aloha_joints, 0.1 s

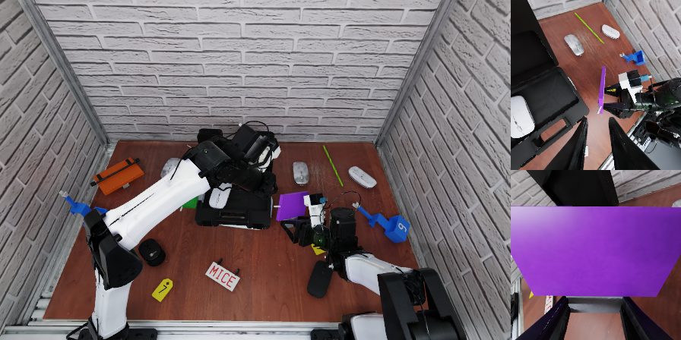R joints 8 76 20 28 -37 15, 311 -164 104, 62 68 -40, 47 -72 -51, 60. L joints -48 115 123 -61 7 -18, 329 -88 259, 29 -52 -80, -58 -76 28, 32. Camera -119 -43 881, 63 -1 -77, 0 -100 2
[-0.838, 2.004, 2.148, -1.072, 0.126, -0.305, 0.34, 0.138, 1.326, 0.344, 0.483, -0.641, 0.260, 0.65]

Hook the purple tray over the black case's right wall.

[-0.838, 2.004, 2.148, -1.072, 0.126, -0.305, 0.34, 0.154, 1.392, 0.364, 0.631, -0.720, 0.211, 0.53]
